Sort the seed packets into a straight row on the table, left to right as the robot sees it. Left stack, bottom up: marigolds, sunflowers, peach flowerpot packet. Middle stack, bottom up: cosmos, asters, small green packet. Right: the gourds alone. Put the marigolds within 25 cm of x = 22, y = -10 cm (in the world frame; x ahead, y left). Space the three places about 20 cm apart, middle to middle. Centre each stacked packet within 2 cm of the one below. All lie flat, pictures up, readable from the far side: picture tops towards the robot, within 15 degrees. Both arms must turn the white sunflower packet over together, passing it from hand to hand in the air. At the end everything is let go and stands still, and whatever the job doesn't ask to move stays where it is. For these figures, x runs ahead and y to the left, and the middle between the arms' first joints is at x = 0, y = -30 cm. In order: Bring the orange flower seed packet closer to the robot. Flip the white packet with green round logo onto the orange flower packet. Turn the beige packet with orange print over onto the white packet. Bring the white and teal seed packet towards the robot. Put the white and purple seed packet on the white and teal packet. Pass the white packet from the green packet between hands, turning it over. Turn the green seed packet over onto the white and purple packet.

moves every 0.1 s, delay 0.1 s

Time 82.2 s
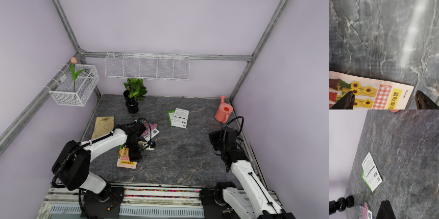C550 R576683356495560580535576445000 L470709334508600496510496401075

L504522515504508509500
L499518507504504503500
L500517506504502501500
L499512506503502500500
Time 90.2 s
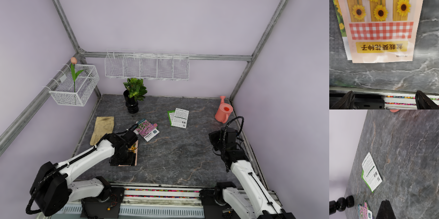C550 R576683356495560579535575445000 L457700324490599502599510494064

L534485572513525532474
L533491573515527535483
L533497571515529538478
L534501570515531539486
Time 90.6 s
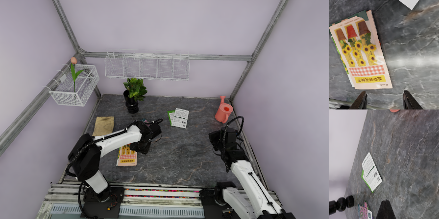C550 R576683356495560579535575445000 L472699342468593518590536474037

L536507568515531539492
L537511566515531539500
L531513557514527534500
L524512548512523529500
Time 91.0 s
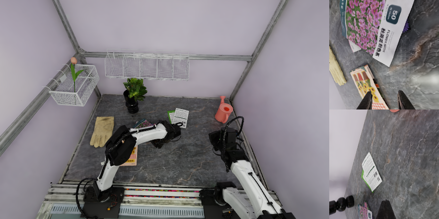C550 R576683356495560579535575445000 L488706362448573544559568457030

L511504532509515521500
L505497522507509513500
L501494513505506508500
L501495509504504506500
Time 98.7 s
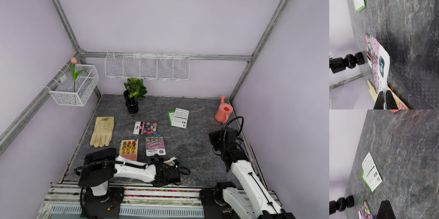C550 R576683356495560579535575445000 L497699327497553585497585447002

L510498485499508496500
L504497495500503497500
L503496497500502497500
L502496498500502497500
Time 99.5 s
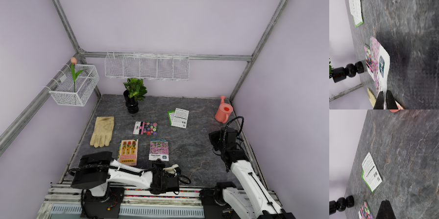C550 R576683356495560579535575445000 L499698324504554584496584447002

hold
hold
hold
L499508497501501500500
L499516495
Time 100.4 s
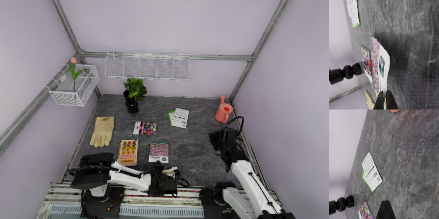C550 R576683356495560579535575445000 L498703322507554584496584446002

L501528498487500502514
L499532499482500503505
L499535500480500503505
L498537501480500504500
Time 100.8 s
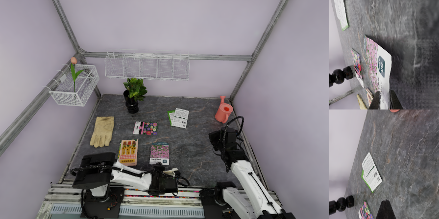C550 R576683356495560579535575445000 L499710322507566575496575434008

L498530499485500504506
L498522498490500503500
L499514498494500502500
L498511500497500502500
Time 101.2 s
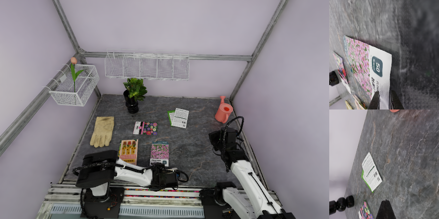C550 R576683356495560579535575445000 L499714321507573568495569427011

L497509501498499503500
L496509502499499503500
L497507502
L498504502
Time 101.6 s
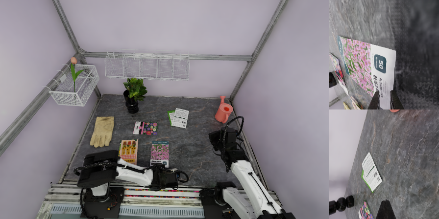C550 R576683356495560579535575445000 L499716321505574567494568427011

L499501501
hold
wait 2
R484501507499497500490 L500497492
R467502514498494501500 L500493484
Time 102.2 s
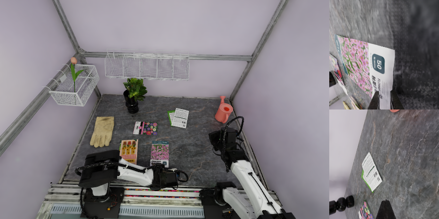C550 R574683356494561579536575445000 L498716321504574567494567426011

R445504524497490502500 L495482487499493494500
R434503532498489504500 L492471493498486488500
R429502536499488505500 L485467513497469473500
R428500537499488506500 L480468528496456461500
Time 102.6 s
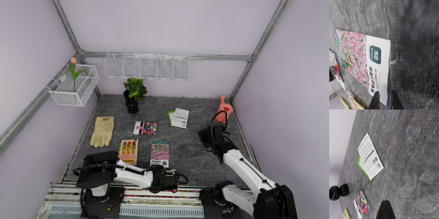C550 R553689364481569570545570444000 L495711321503575566514565425011

R427500539500487506500 L475476537496446453508
R425503538499485506500 L474484536496442451508
R423508535497484507500 L477490532496442449509
R421511532495482507500 L481491532498441447505
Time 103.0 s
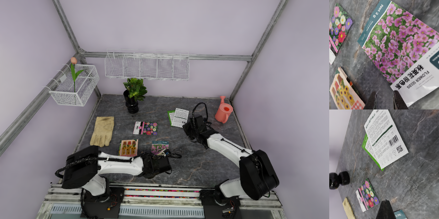C550 R534692375470571564550569447000 L487706332498577563570546445021

R419514530494482506500 L483491533500441445507
R419517528493481505500 L485490533502440445505
R420522525493481504500 L486491535503440444507
R423527522491480503500 L486491536505440443505
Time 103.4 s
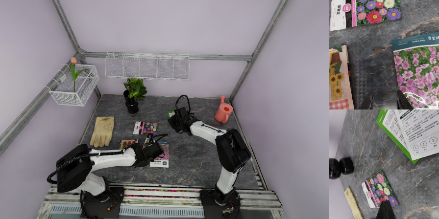C550 R509697389456571554554570453000 L479706344498579561600503500029

R425532519490481501500 L485492538506441443500
R426536517490481500500 L486492540508441443500
R436535510491484499500 L486493544510442442500
R447535504491486498500 L485494547511442442500
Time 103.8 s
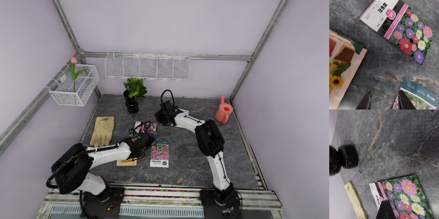C550 R484705401445572542559569459000 L470706358498576564563451560031

R470528495492491497500 L486499546510450448500
R486520491493494497500 L488501544510457454500
R497515488494496497500 L497499530508473468500
R497511491496497498500 L503495517507485480500
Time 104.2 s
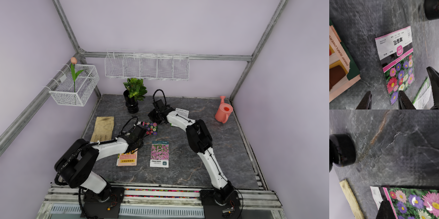C550 R480709401444575536562566458000 L465708370498573568512433573031

R496509493498497499500 L508493507505494488500
R496509494498497499500 L506494504504497493500
R496509495498497499500 L505496502502499496500
R496508495 L504497501502499497500
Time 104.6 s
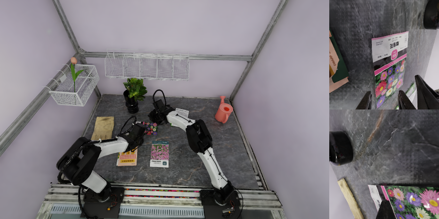C550 R479710400444575534563566459000 L466706372500571570504430571031

R497506496 L503497500
R499503497 L502498500
L501498500
L501498500
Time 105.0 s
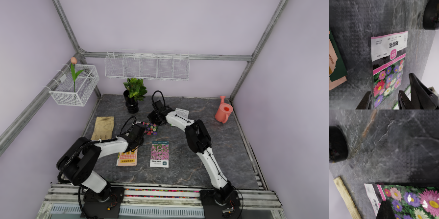C550 R479711399444576532564565459000 L466706372501571570502430571031

L501498500
hold
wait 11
R501507504500501500505 L499512504500501500500
R502514507 L498524508500502500500
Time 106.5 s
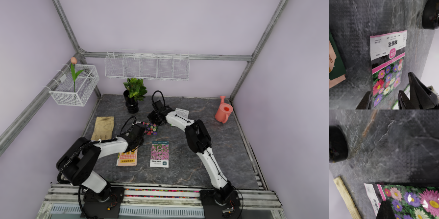C550 R479711399444576533564565459000 L467706372501570571502429570031

R502520507 L498530509
R502526506 L498532508
R505526504 L498521508
R506524501 L499512508
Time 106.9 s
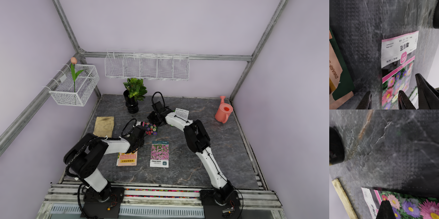C550 R478716400444576533564565459000 L467714373502571570504430571031

R506517501 L498508506
R504510503 L497507504
R503508502 L496509504
R503508501 L496510505
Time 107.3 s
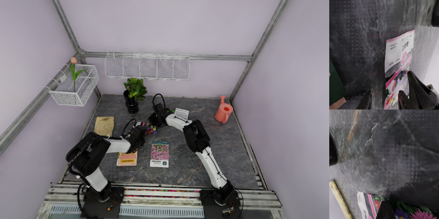C550 R479718400443575533563566459000 L467714375504569572503428569031

R503508501 L497508510
R504508501 L499504516
R504508501 L500503521
R503508500 L500503522
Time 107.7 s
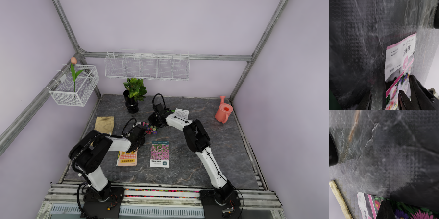C550 R479718401443575533563566459000 L467715379503570572503428570031

R503507499 L500506512498501501495
R503507499 L499509503498501501495
R503507499 L499511497498501501490
R503507498 L499513494498501501490
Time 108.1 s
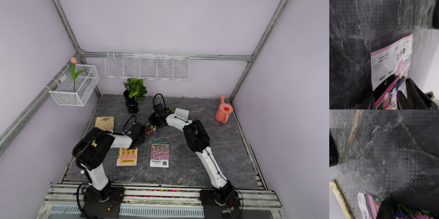C550 R479718401442575533563566460000 L467716380503570572503428570022

R503506498 L499513494498501501490
R503506498 L499511495498501501490
R506491498 L499510497498500501492
R509477498 L499509497498500501494
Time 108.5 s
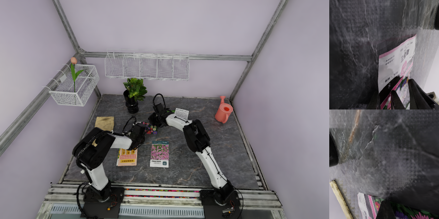C550 R479718401442575533563567460000 L467716380503570572503428569012

R528456498 L499503497500500501494
R546434499 L499497497502500501495
R559418499 L498481502508500501495
R558404501503499503500 L498467505513500502505
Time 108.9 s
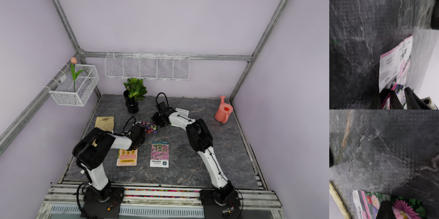C550 R492714401448580530565560454000 L467715381504566575502425566009

R531416499506497505500 L498460513516500502500
R508438493506495506500 L498460519517500502505
R493461490504495505500 L499469517513500501500
R488472488502495504500 L499475513510499501505
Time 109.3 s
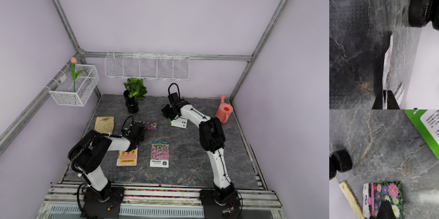C550 R503700403448579533564562454000 L467707384505557582504418557003

R488470491503496505500 L499481509507499500500
R487468494505496505500 L499483508506498500505
R489468496505497505500 L499484507505498500500
R493470499505498504500 L499484507505498500500
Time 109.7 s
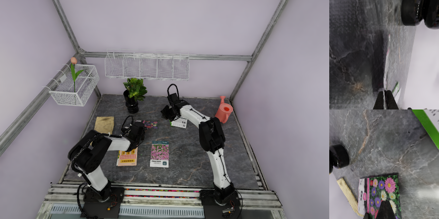C550 R501699400446578530565562456000 L467706384504555583505417555002

R497478502504500503500 L500485506505499499500
R499488503503500502500 L500488505504499499500
R500497503 L500493503
R500500503 L500497502
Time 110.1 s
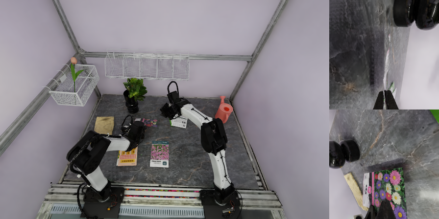C550 R500693400444576532564565458000 L467702386504552585504414552002

R500500503
R500500503
R500500503
R500500503
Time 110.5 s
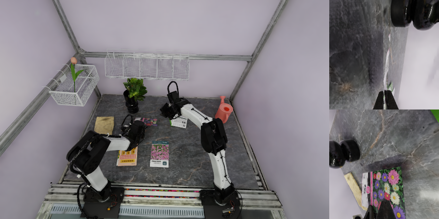C550 R500693400443576533563565459000 L467701386504551586503414551002

R500501502
hold
hold
R500502500
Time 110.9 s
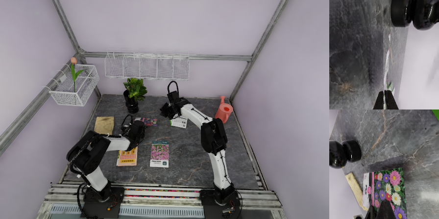C550 R500692401443575533563566459000 L467701386504551586503414551002

R500502500
R500502500
R501502500
R500502500
R500502500
R500502500
hold
R500502500 L503492490504508499500
R500502500 L506482480509515498500
R501503500 L514475464512533501500
R501503499 L524471457514547505500
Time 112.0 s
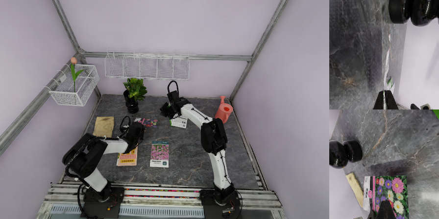C550 R500692401443575534563566460000 L467698380513548587508412547002

R501504499 L535478454513559510500
R500504499 L544487452512566514500
R501504499 L550502447508571515500
R501504499 L550515441504574514500
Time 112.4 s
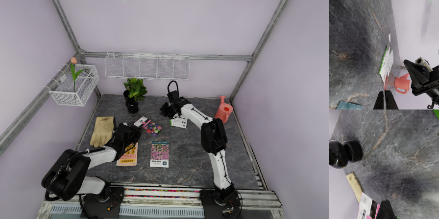C550 R500692401443575534563566460000 L475691367558542570540411521002

R501504499 L552523438498574506500
R500504499 L552522440493574499500
R501503499 L545524448485560493500
R501503499 L536521455480546490500
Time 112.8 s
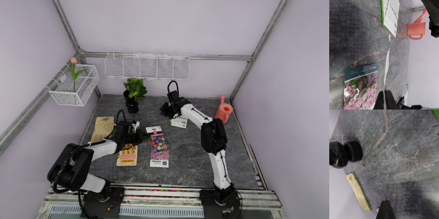C550 R500692401443575534563566460000 L487697357584548526550413499002

R501503499 L521513464483529490500
R500503499 L512506472489518492500
R500503499 L507501478493511494500
R501503499 L506500485496507495500
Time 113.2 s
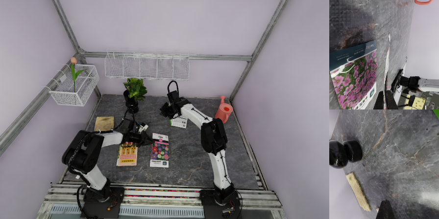C550 R500692401443575534563566460000 L491700351589546503546411500002

R501503500 L505500489496505496500
R501503500 L505500490497505496500
R500502499 L504501492497504497500
L503502494497503498500
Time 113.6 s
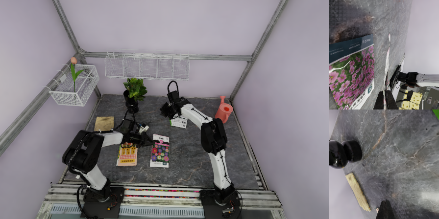C550 R500692401443575533563566459000 L492700349590543498543410500002

L502501497
hold
hold
hold
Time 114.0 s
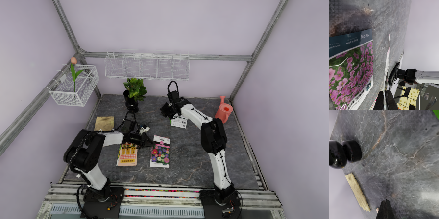C550 R500692401443575533563566459000 L492700348591542497542409501002

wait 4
L497509499
L494518498501500501500
L493521498
L494520497
L493518498501500507500
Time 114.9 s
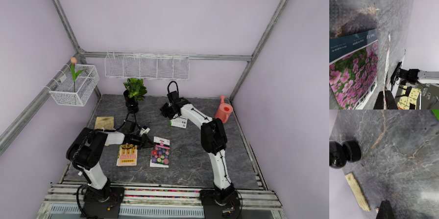C550 R500693401443575533563566459000 L492705347590543495543410501002

L491517500502499513500
L490523500502499521514
L489528502502498527508
L491523500501499522514
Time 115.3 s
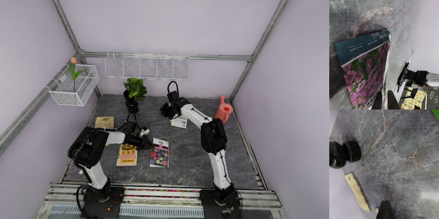C550 R500693401443575533563566459000 L491710347583556495556417498013

L491518499500498516507
L490513500500498510506
L492509500500498507500
L494506500500499505500
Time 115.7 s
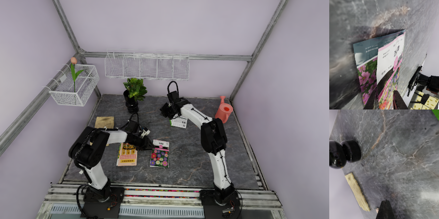C550 R500693401443575533563566459000 L489712347578562496562422499019

L495505501501499504500
L497504501
L498502501
hold
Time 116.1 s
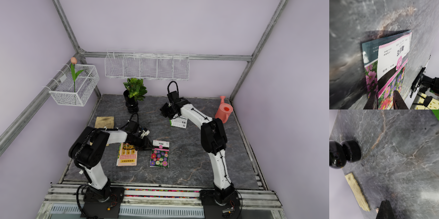C550 R500693401443575533563566459000 L488713347576565497565424499019

hold
hold
hold
R511500500500509499514 L492497499
R521501500501518498507 L483494499
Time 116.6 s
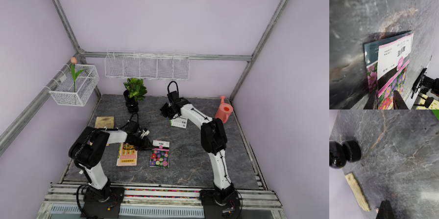C550 R500694400444576533563565458004 L488714347575566497566424498019

R539503497503532498513 L472482500502498501500
R550494499509542501508 L464469502505496503500
R558487499515549504519 L450457506516488511500
R561486501520551507513 L438455510524481519500
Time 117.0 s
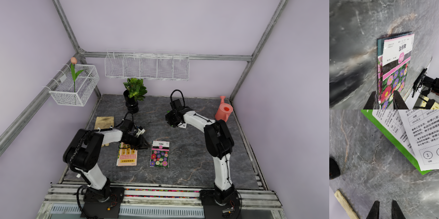C550 R516705391463582544552557436022 L478707349573568505568427497019

R560490499522550509508 L426458511530472526500
R560493497523549511500 L420465512531464530500
R548491501523541512500 L418469514530458529500
R538488505522534512500 L415468518529453526500
